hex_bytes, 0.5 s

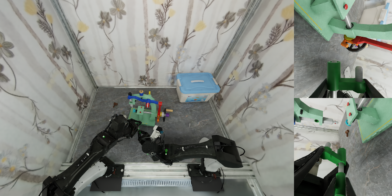R -42 708 302, -51 30 80, 32 94 -15, 14. L -56 701 343, 64 54 54, 41 -84 36, 51. Camera 897, 0 78 63, 100 0 0

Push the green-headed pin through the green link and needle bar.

8008007FF7FC8087FDFFF8008008008027FE8069BB
